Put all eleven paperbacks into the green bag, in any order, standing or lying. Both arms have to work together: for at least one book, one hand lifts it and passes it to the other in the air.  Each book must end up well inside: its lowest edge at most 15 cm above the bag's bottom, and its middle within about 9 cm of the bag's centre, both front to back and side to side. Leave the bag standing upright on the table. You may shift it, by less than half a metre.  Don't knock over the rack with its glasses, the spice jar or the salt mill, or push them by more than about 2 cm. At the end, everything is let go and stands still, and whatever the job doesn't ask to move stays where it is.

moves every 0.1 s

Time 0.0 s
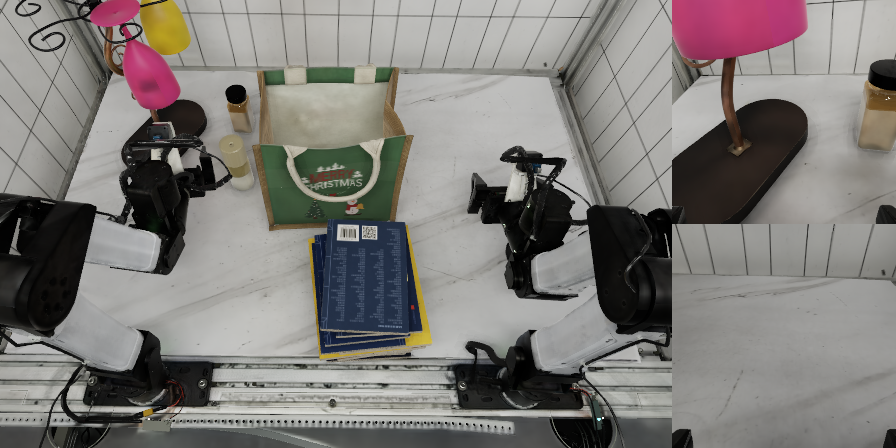C561 R579670374502529596600500498093 L423664382485523596599510513093

R494504492495495505500 L506503495497506496500
R488508485491490509500 L512507490493512492500
R482510478488485514500 L516508486491516488500
R480512474486483516500 L518507484490519486500
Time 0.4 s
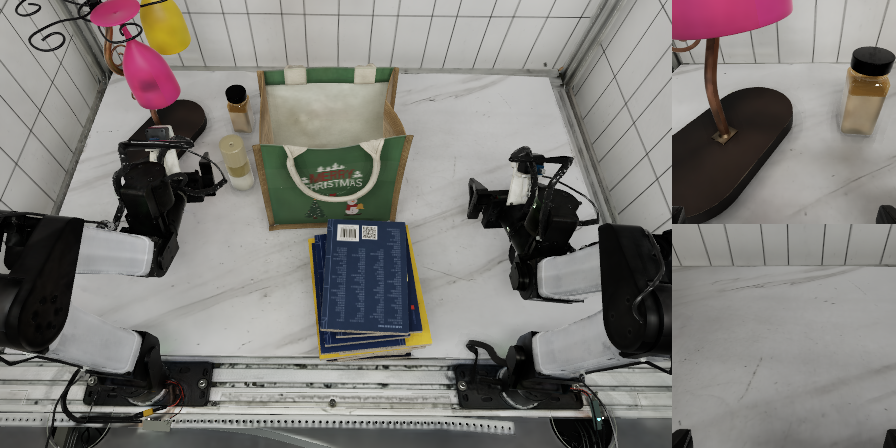C561 R577670371492534594600507506093 L425666379495529596600504504093

R480509470485481519500 L519504481490521484500
R481502466485481521500 L518501477490523482500
R482495465486481522500 L517495474491523480500
R480493465486481522500 L518493472491524479500
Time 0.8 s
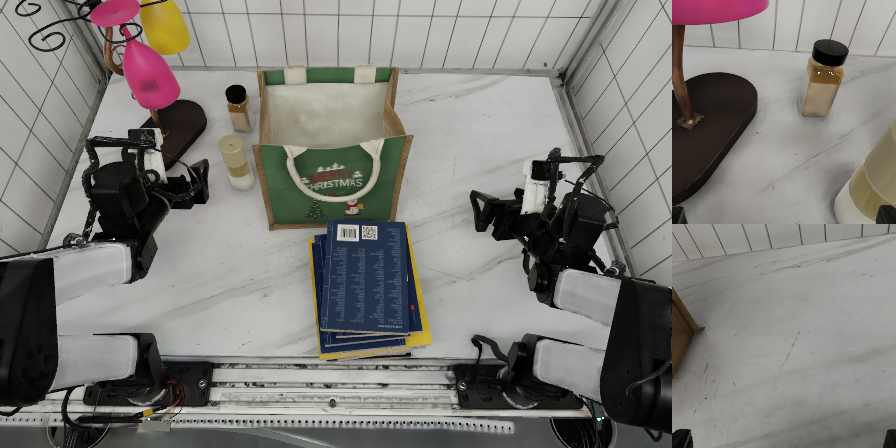C561 R574669363473539588595525518093 L426663374516534593598488487093

R478493467485481522500 L520495471490524479500
R479490470485481521500 L521497470489523479500
R478487472485482521500 L524497469487521479500
R478487472485482520500 L526494469487519480500
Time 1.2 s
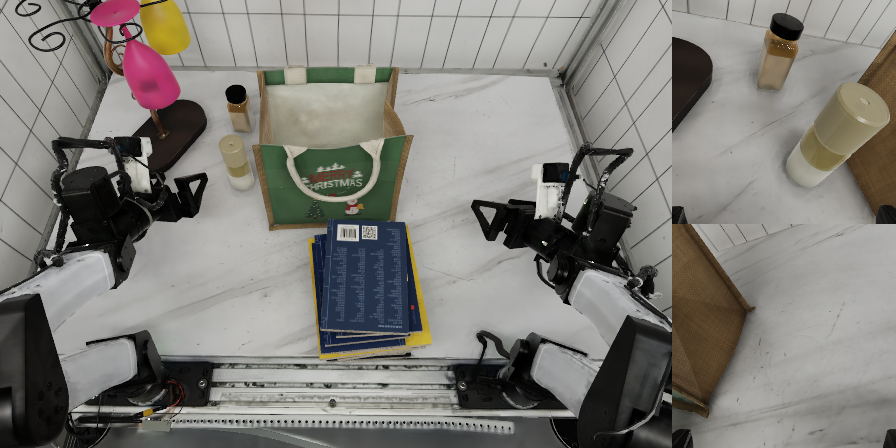C561 R570666356453543577585546526093 L430664365538538584591468473093

R476486472484483519500 L532491468486517480500
R477485472484483519500 L536489467485515481500
R477483472485483518500 L539490465485515481500
R478484472486484518500 L542490465485515482500
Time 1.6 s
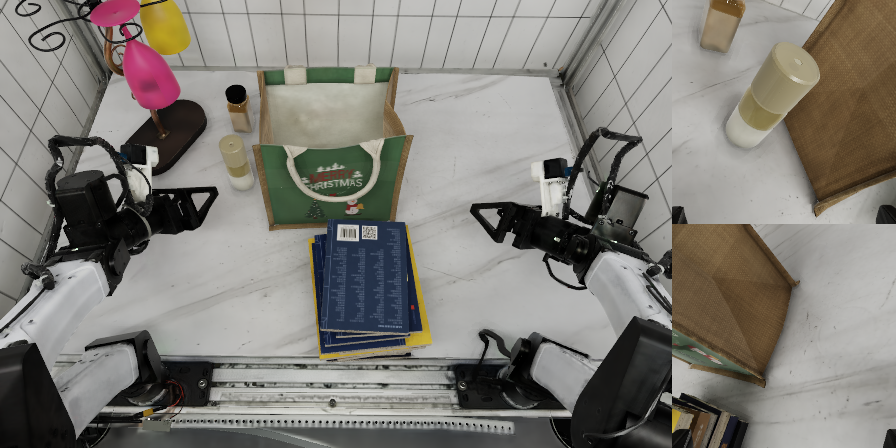C561 R565662350437544563573562529093 L439662355555541573580449468093

R481489477489487515500 L532491474488512486500
R482488477489488515500 L532491475488511486500
R483485478489488515500 L533488474488511485500
R487484483492490513500 L528487479491509487500
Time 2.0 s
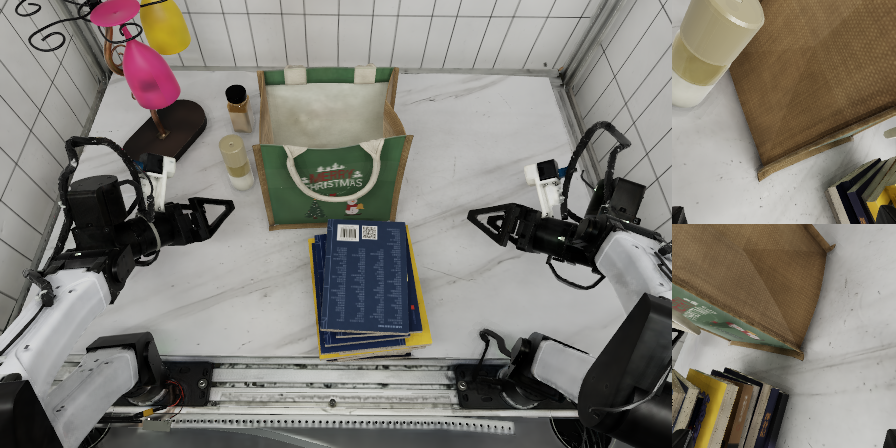C561 R561661345425543550562574528093 L449661347568541561569436467093

R485484482491491513500 L531486477491510487500
R483486479488491514500 L532488475489511486500
R486486483490493512500 L528489478491509488500
R484489481488493512500 L529491476489510487500
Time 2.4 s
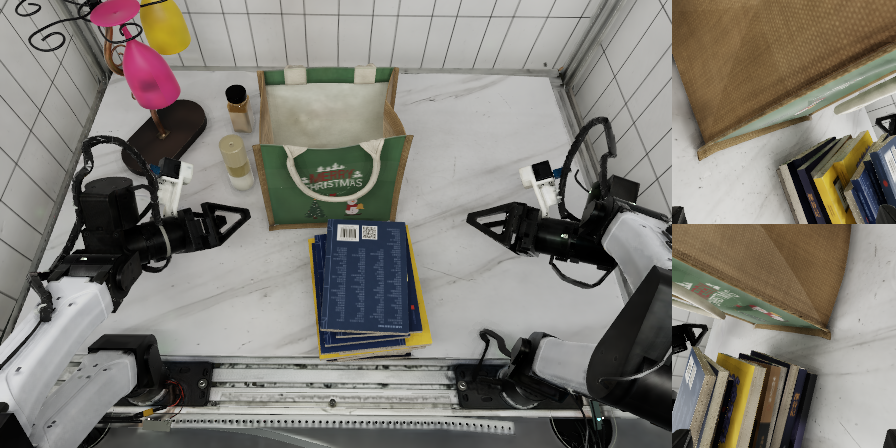C561 R558660341419542542554581524093 L457659342576539552560427467093

R480491477485492512500 L531494473487510486500
R483491481488493511500 L525497477489508488500
R480494479485494511493 L526497475488508488500
R478496476483495511493 L527495476487507487500
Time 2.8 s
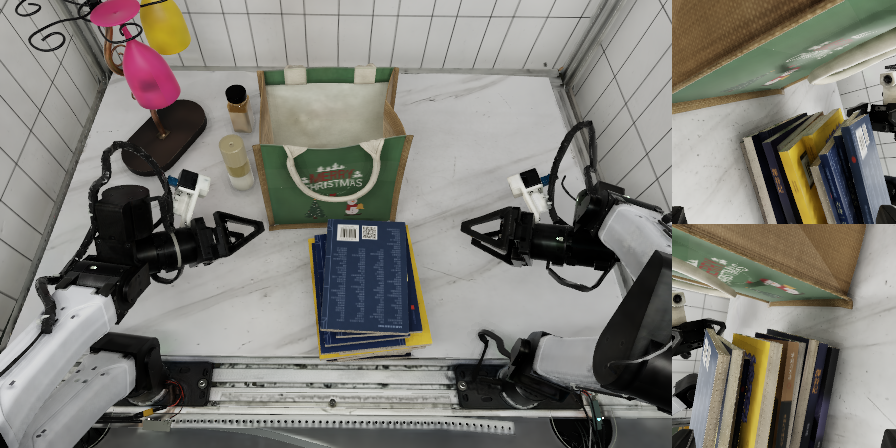C561 R553660336414541530547587516089 L465659333584536539548416474093

R472499470479494511493 L532496472484509485494
R470503465475494512500 L532498470482508484494
R469504463474494512494 L530496473482507484493
R472502466477495511500 L528492476484506484500
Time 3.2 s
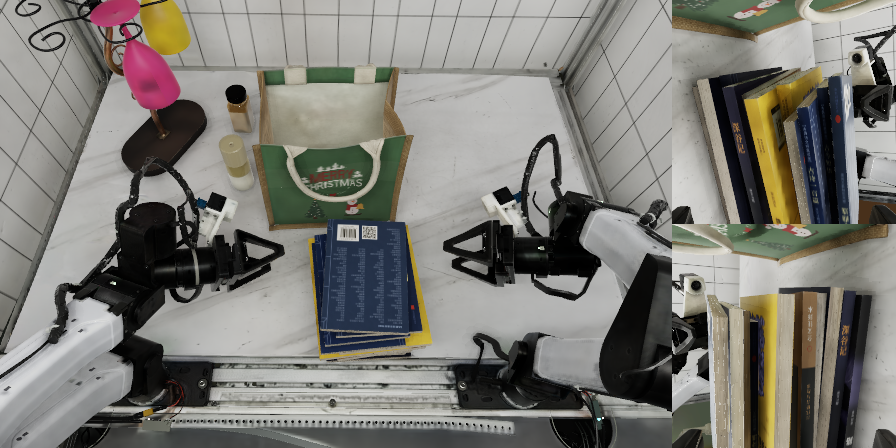C561 R545663328410540516541591504083 L474662323591532525537408486086

R478499474482497510500 L521488485489504487500
R487494485489499508500 L515491489492502491500
R494492493494501506500 L511496491494502494500
R496492497497501505500 L509501491495502496500
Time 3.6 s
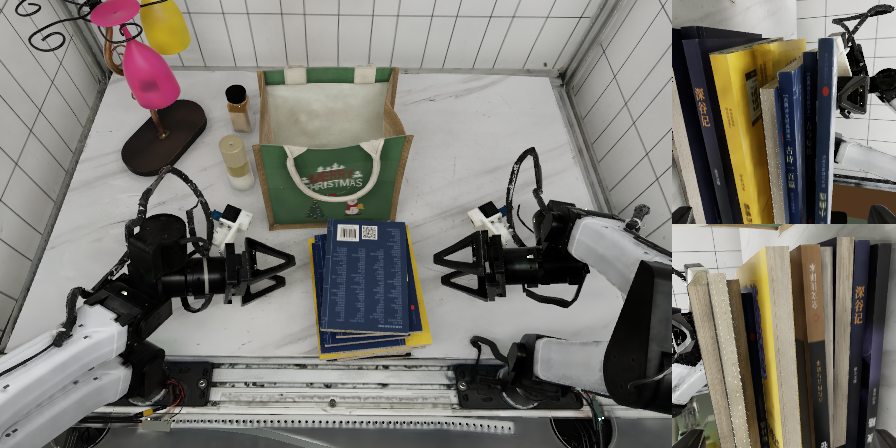C561 R541665322408537508537593493081 L480661317595526516527404496084

R496492497498501505500 L508503491496502497500
R497492497498501505500 L506501494498502498500
R497492496499501504500 L506499495499502498500
R497493496499500504500 L505499496499501498500
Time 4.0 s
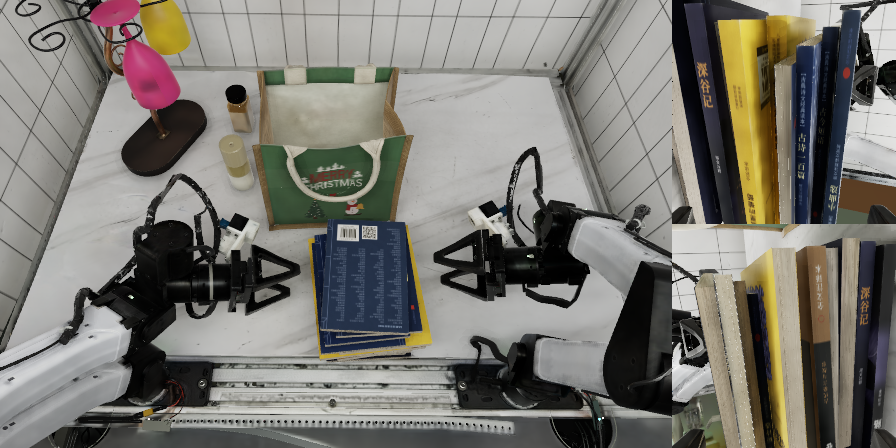C561 R540664322407536508535593493081 L482663314596526512526404500084

R498495496 L505501495499502498500
R498498497 L505502495499501498500
R499500498 L504500497
L503497499
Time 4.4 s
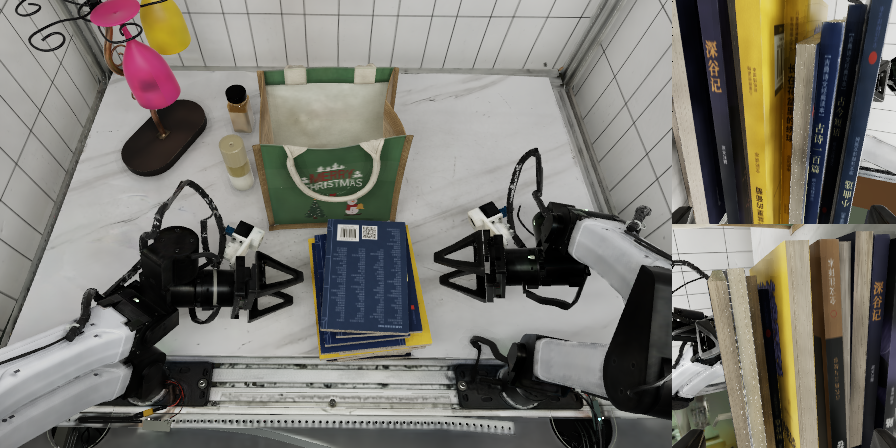C561 R540663321406533508533594492081 L483665312596527509526404503084

L502495501
L501495502
L501496501
L501496501
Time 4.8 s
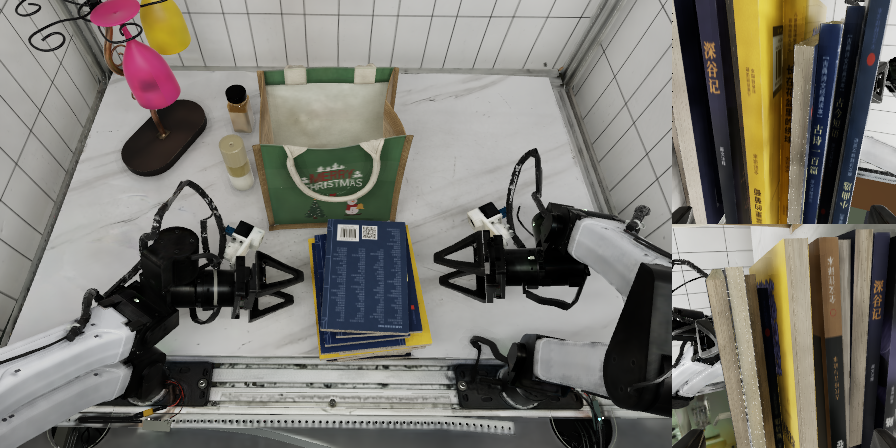C561 R540663321406533508533594492081 L483665312596526509526403503084

L501496501
L501497501
L500498500
hold
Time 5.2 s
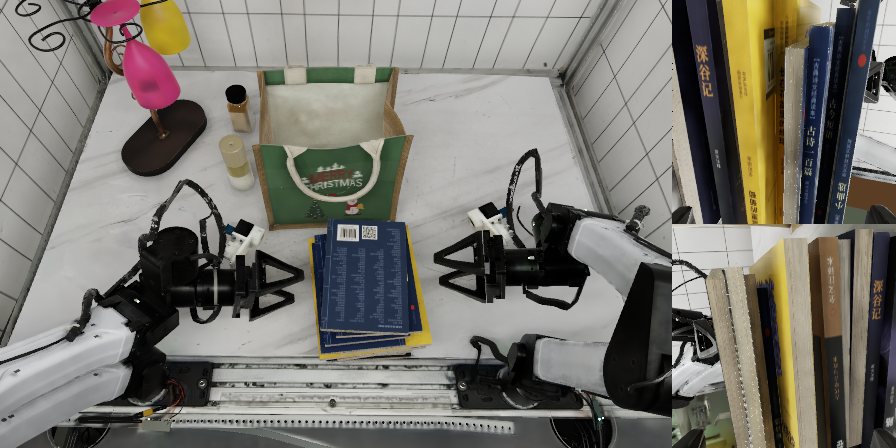C561 R540663321406533508533594492081 L483664312596525510525403502084

hold
hold
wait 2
R493497505500502503500 L506497503499499501500
R487494509499503507500 L512492507499497501500
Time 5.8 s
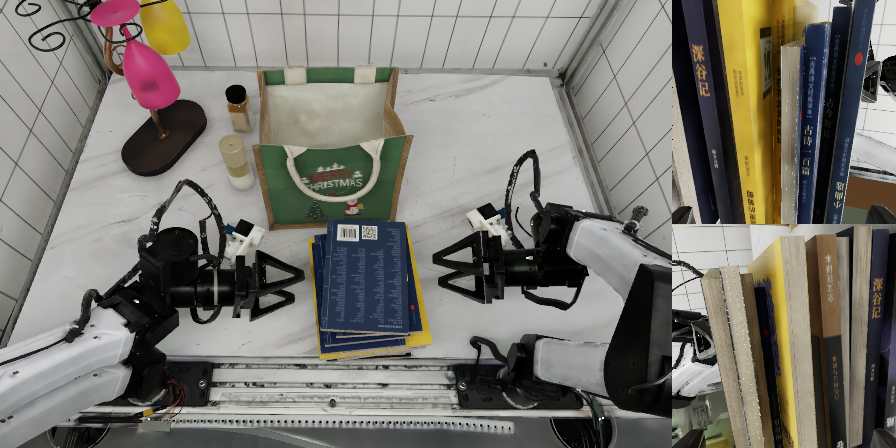C561 R539664320406533507532594491081 L484664311596525510525403502084

R483491509501503508500 L518487507500497500500
R484489511502504508500 L520481510502497498500
R486489511502504506500 L519481511503498497500
R487489511502504505500 L517483511503498497500
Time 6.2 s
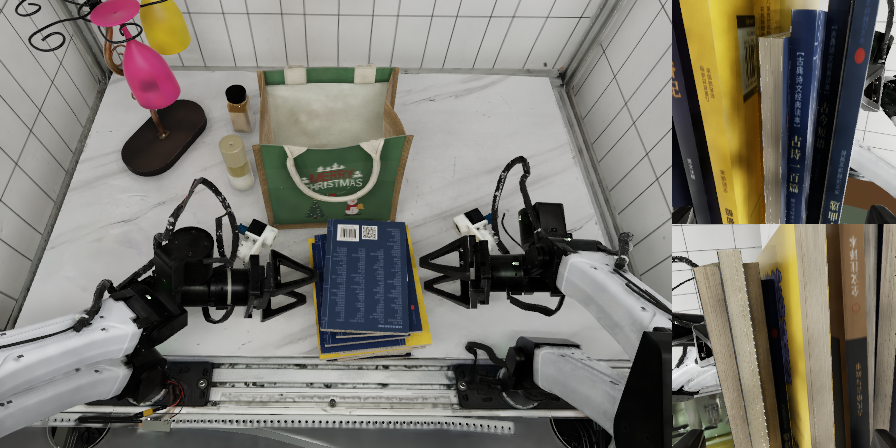C561 R533664319404528508527596490081 L489663311596527509527404504084

R487490509503503504500 L516485509504499497500
R487492506503501504500 L516485507504499496500
R491494504503501502500 L514483507505500495500
R496496505504501501500 L512482507505500494500
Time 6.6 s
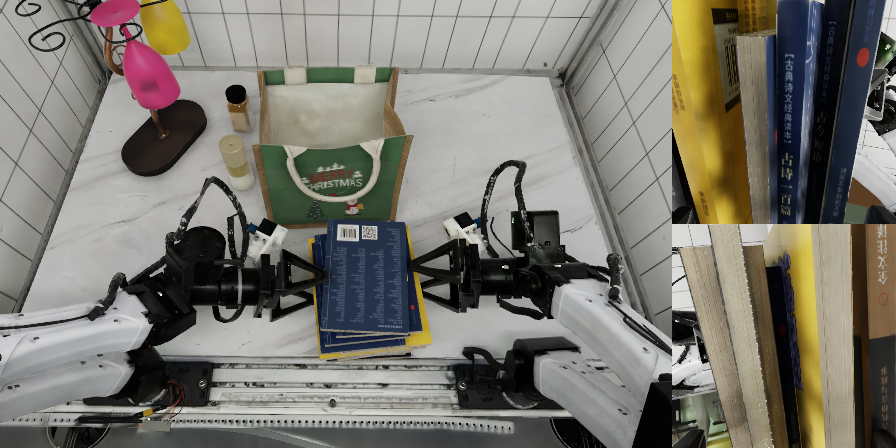C561 R529663317403525506524596489081 L493662311596527508526404503084

R500495507505502500500 L510480508506500494500
R500496507505501500500 L511478508507500493500
R500496507505501500500 L513480508506500494500
R500496507505501500500 L516481508505500494500
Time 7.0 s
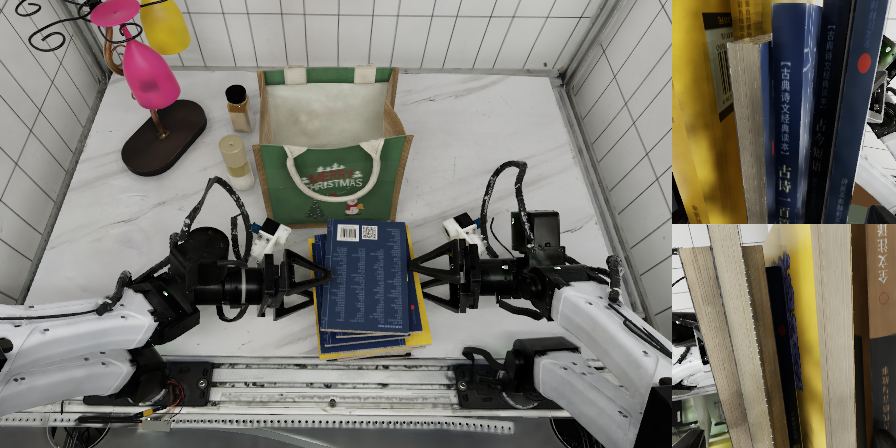C561 R529663317403525506524596488081 L494663311596526508526403502084

R500496507505501499500 L512485505503500497500
R500496507506501500500 L507489503501501498500
R500496507506501500500 L496494502499500501500
R500496507506501500500 L487499500496499504500
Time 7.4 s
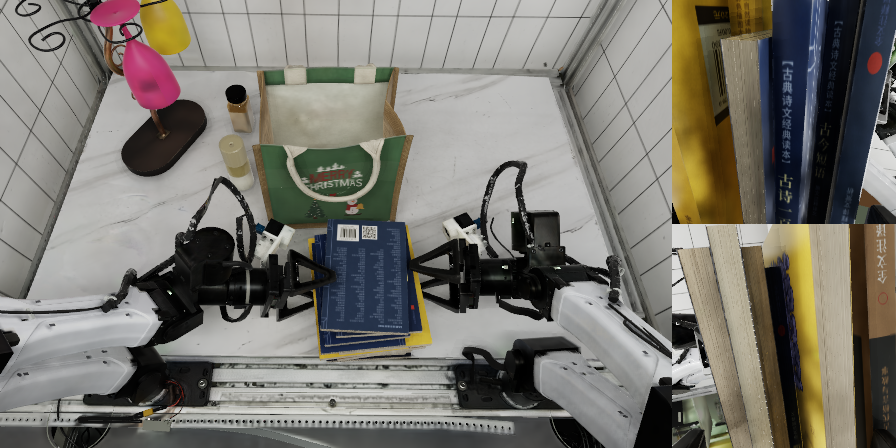C561 R529663317403525506524596488081 L495663311596527507527404503084

R500496506506501499500 L489488501497499503500
R500496506506501499500 L494479503499499501500
R500496506505501499500 L503473505502500498500
R501497505504501499500 L509469508504500496500
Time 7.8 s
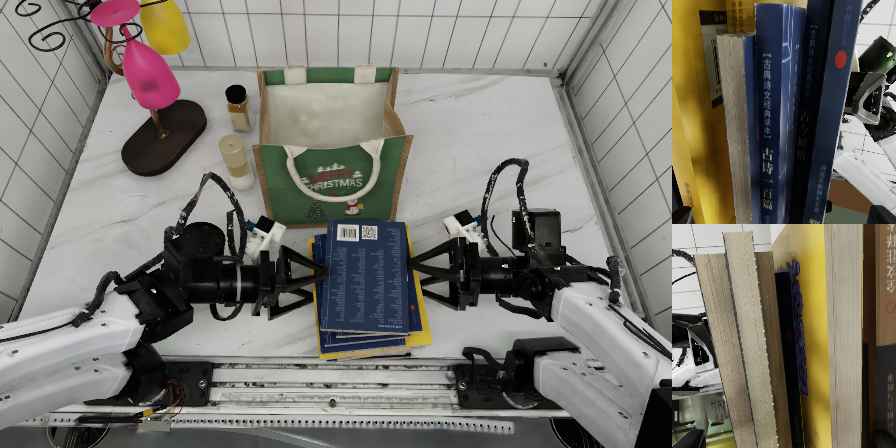C561 R529663318403525507524597491081 L492660311595530509529405506084

R501498504 L513473508504500495500
R501498503 L517472509506500494500
R500498502 L520470509507500493500
R500498502 L521469509508500492500
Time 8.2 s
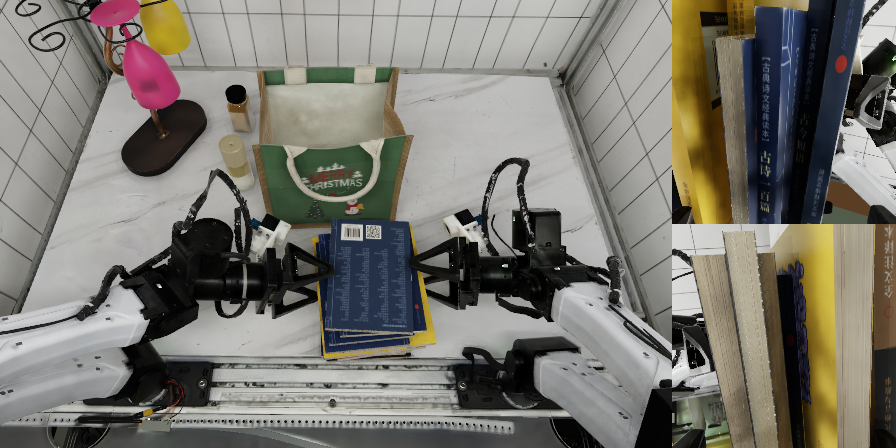C561 R529663319404525508525597491081 L494660312595531509531405507084

R500498502 L521468509509500490500
R500498501 L521467510509500490500
R500498501 L524468510509500490500
L527469510508500491500
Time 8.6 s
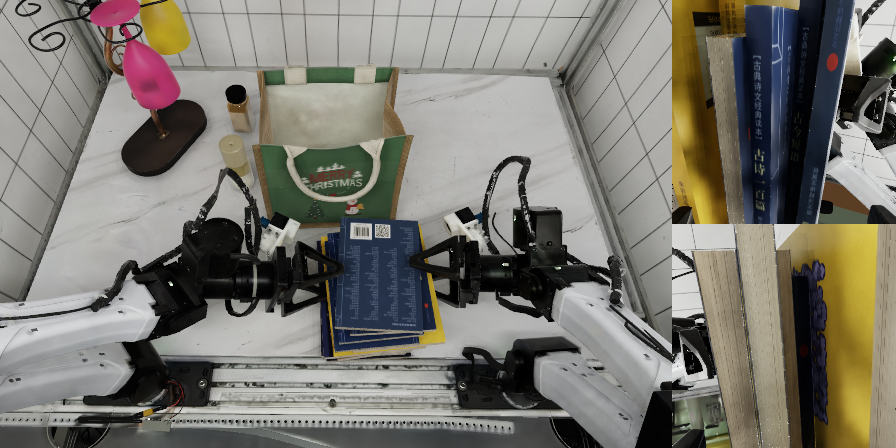C561 R529662319404525508525597493081 L498659312595530509530405506084

L529469510507500491500
L529470510507499491500
R500500500500500500500 L500500500500500500500
L500500500
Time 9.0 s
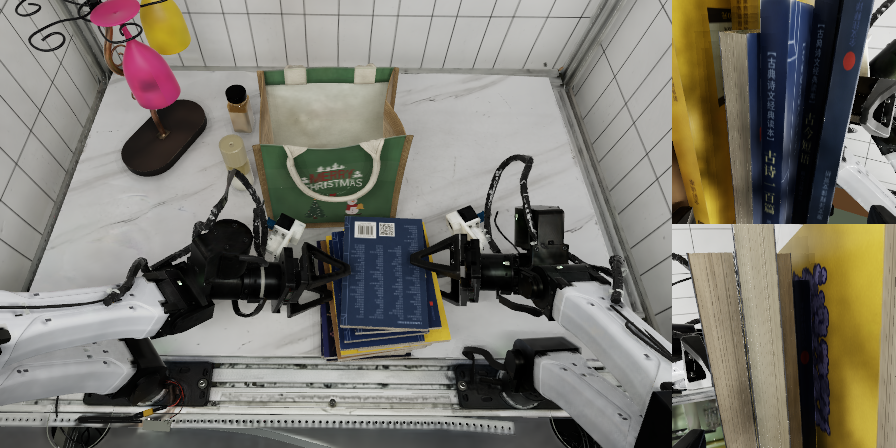C561 R530662320404526510526596493080 L500661312594532509531405507084

L495496499
L497494501
L497495501
L498499500
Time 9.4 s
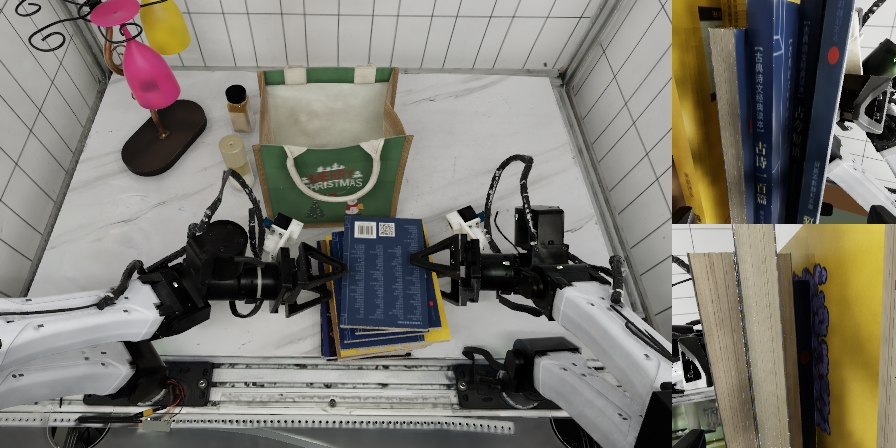C561 R530662320404526510526596493080 L499659312595530510530405506084

L498501500
L498501500
R501501494500498501500 L493499500502503498500
R503501490499496502500 L489496499505506494500
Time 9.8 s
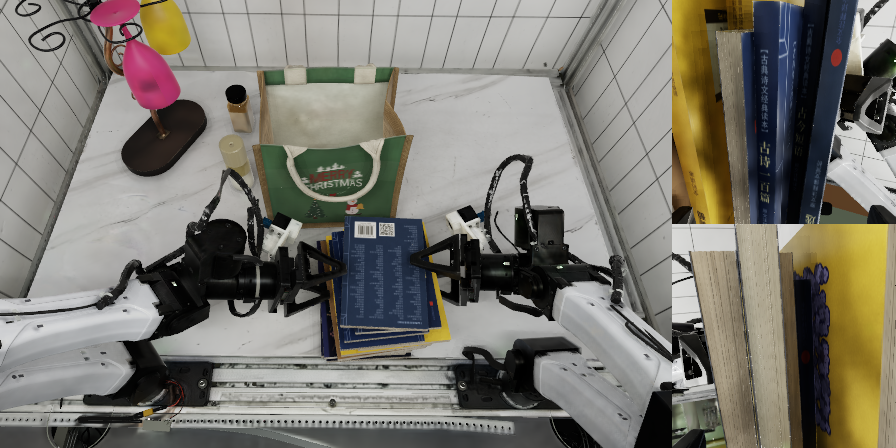C561 R530662320404526510526596494080 L499659312595530509530405506084

R505501491499496502500 L487496500504505495500
R507500492496497503500 L489495499503504497500
R506498495495499503500 L495486499503502498500
R504499497496501502500 L498484500
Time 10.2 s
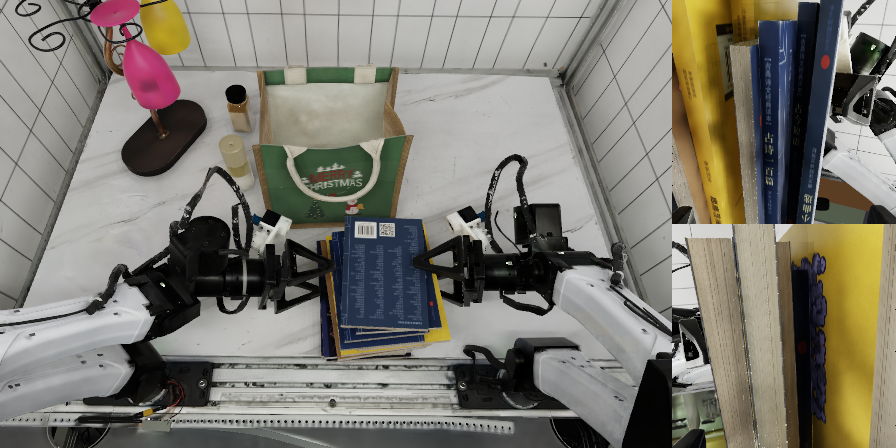C561 R531663319404526507526596495080 L495659313596527509526404504084

R502498498 L503482502502500499500
R502498499 L508479505503500498500
R502498499 L513480506504500497500
R502499499498501502500 L516484506504499497500
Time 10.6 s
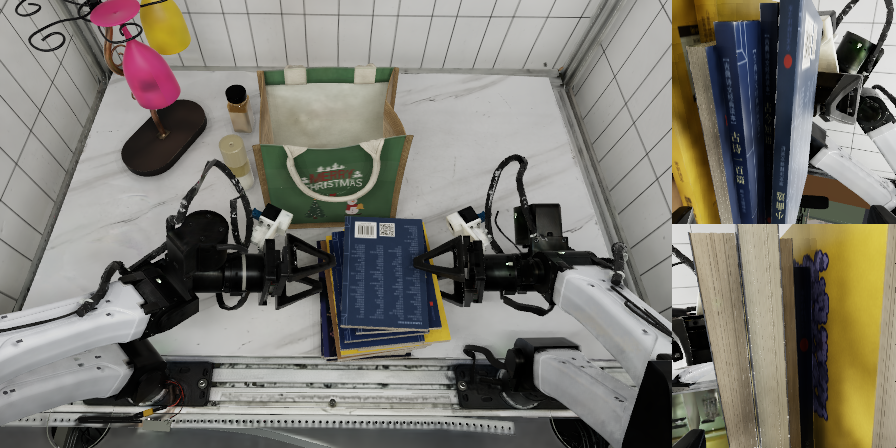C561 R531663319404526506526596495080 L496654313596525508525403502084

R502499499498501502500 L518489505503499498500
R502499499 L518489506503499498500
L516484507504499495500
L515480508505499494500
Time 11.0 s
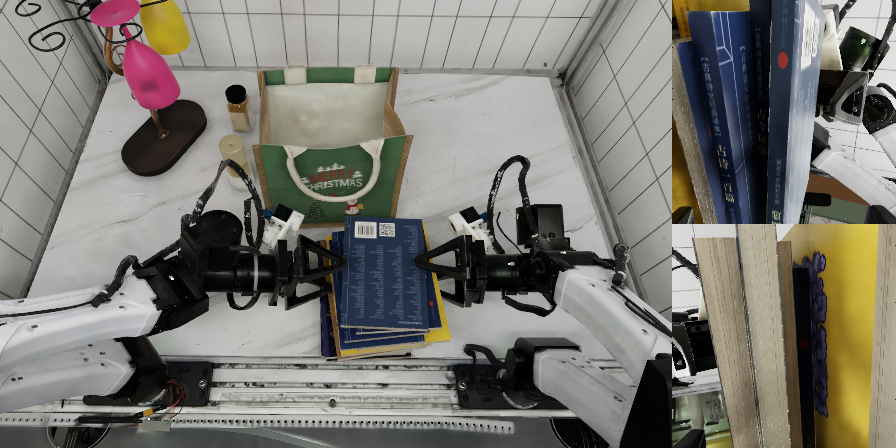C561 R531662319403525507525597493080 L499655313596526507526403502084

L517481508505498494500
L521482508504498495500
L525484508503498495500
L526485508503498496500
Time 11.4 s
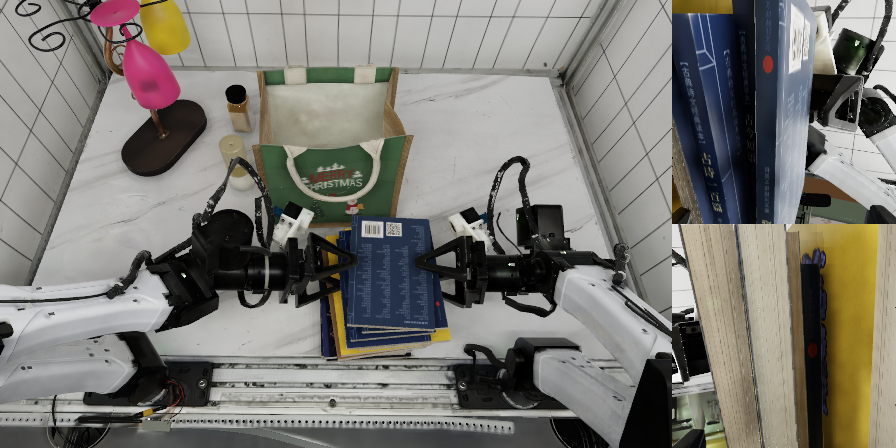C561 R531662319403525507524597493080 L503654314597525507525403501084

L525486507503498496500
L524487506502499496500
L519487505502499496500
L513490503501499498500
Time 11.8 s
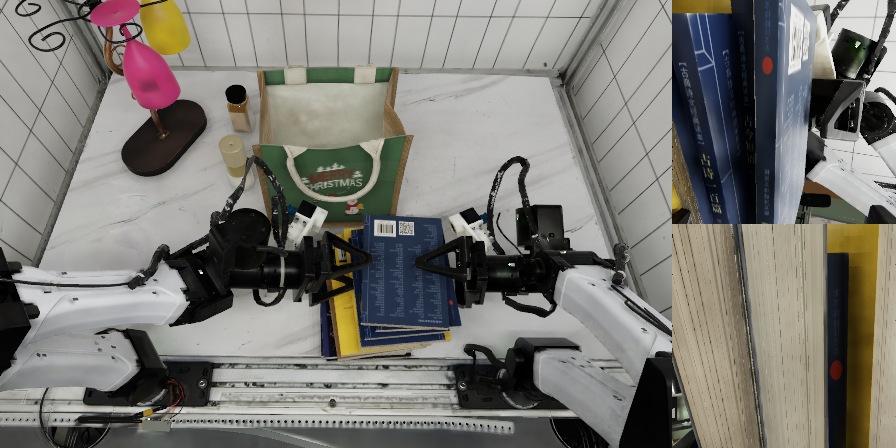C561 R531662319403525507524597493080 L509654314597525507525403501084

L508493501501500499500
L504493501
L501493502
L498492502500499499500
L495492502
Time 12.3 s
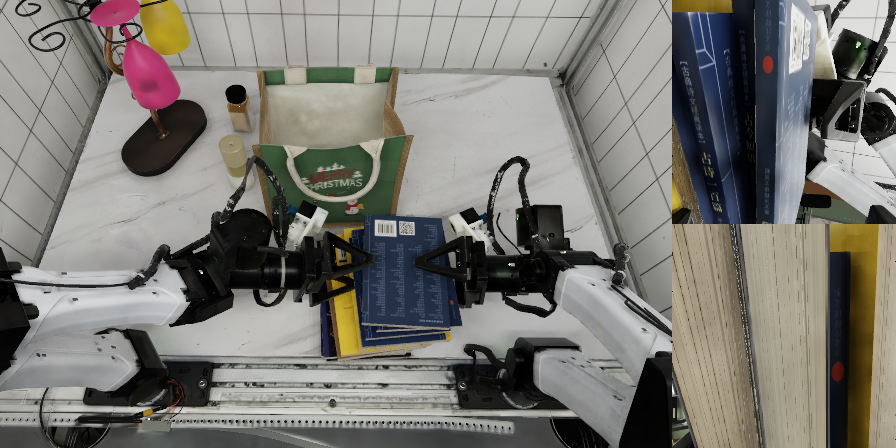C561 R531662319403525507524597493080 L508654314596526507526403501084

L493492501
L495492502
L497497500
L499502499
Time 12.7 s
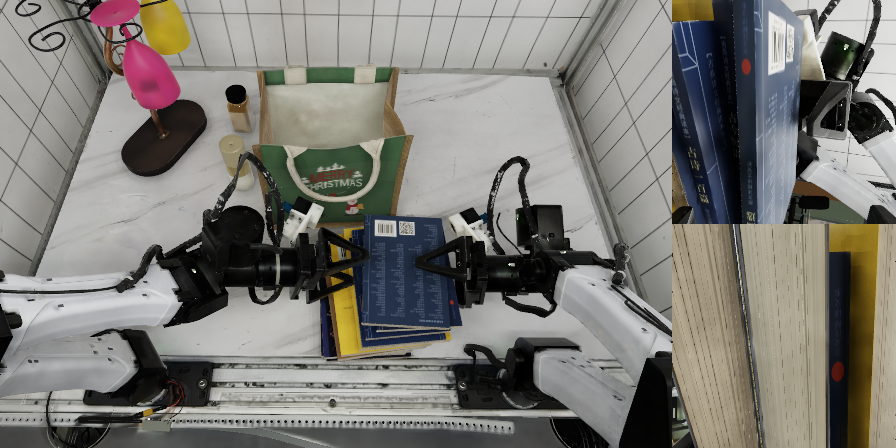C561 R531662319403525507524597493080 L507651315597524508524403500084

L499502500
hold
hold
hold
hold
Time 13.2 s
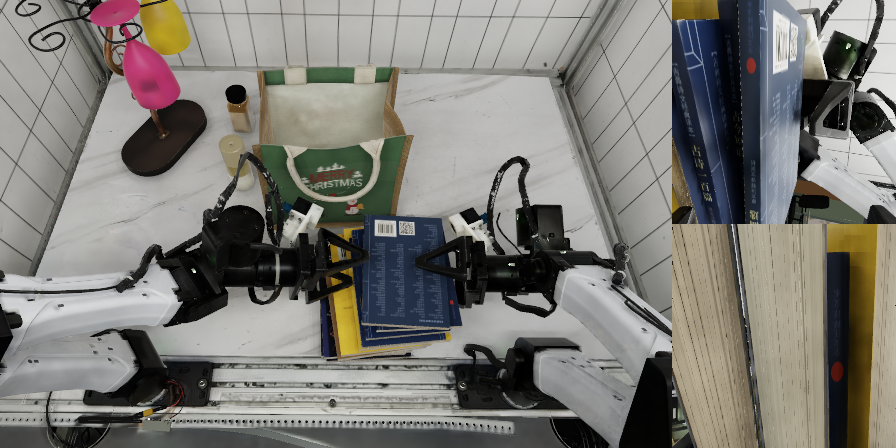C561 R531662319403525507524597493080 L507652315597524508524403500084

hold
R499495500500500501500
R498491500500499503500
R498488500501499505500
R498484500502499506500
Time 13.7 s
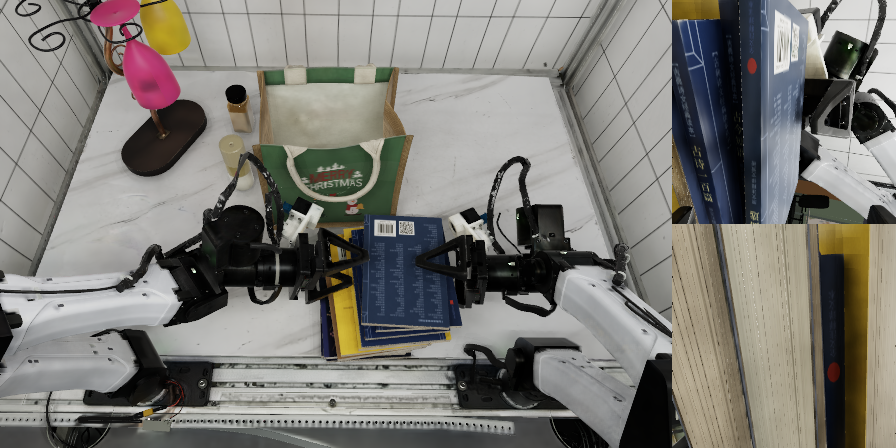C561 R531662319403524507524597491080 L507652315597524508524403501084

R497481499503498507500
R496479498504497508500
R497482498504496507500
R497484498505496507500
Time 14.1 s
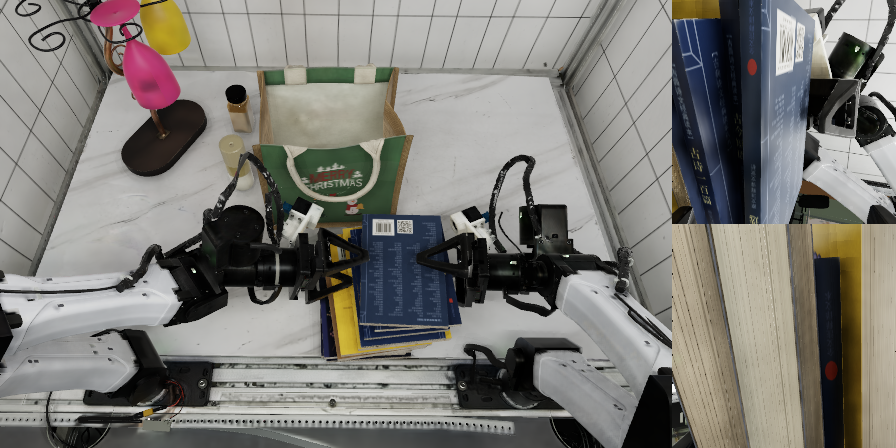C561 R531661319403524508523597490080 L507652315597524508524403501084

R497485498505496507484
R497484498505496507484
R497484498505496507490
R497485497505496507500
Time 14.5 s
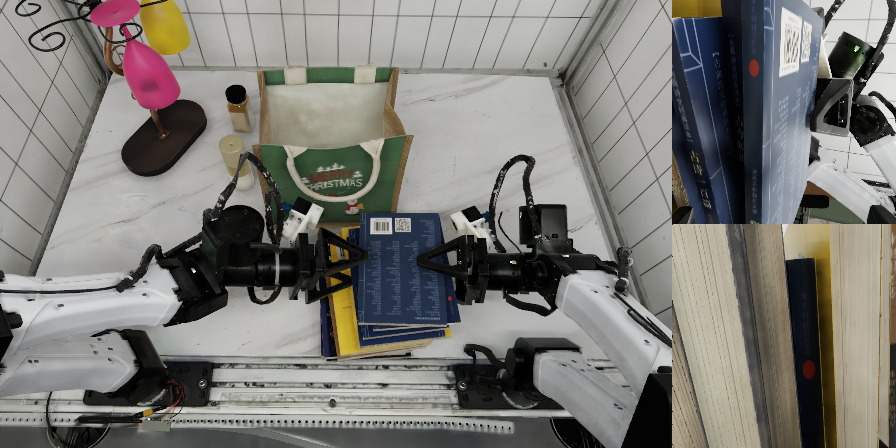C561 R531660319403523508523597490066 L507652315597524508524403501084

R497485498505496506500
R498486497504496506500
R498488498503497505466
R498488498503497505466
